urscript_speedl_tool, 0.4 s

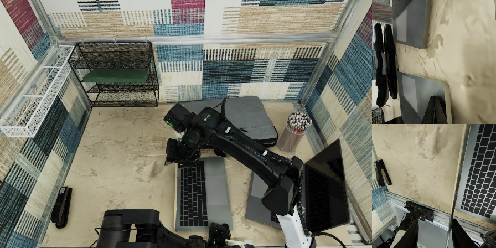R -60 656 377, -44 90 -2, 90 44 2, 41. L 119 853 231, 42 59 69, -9 79 -61, 0. Camera 876, -2 77 64, 100 3 0

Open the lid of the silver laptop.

speedl(in_tool([-0.001, -0.094, 0.055, 0.08, 0.10, 0.00]), a=5) # right
rq_move(144) # right
speedl(in_tool([0.003, -0.001, -0.001, 0.00, 0.00, 0.00]), a=5) # left
rq_move(255) # left
